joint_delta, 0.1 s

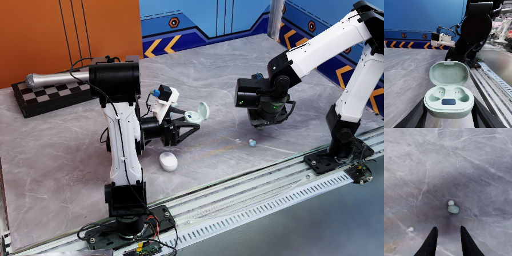R joints 63 80 41 -48 33 75, 176 -155 54, 51 -20 -84, -25 -97 8, 32. L joints -19 98 15 68 75 10, 191 66 114, -8 -99 -6, -99 8 6, 58. Camera -623 446 790, 71 -34 -61, -42 -91 0

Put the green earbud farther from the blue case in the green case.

R482519499487507519499 L508489491484521510489
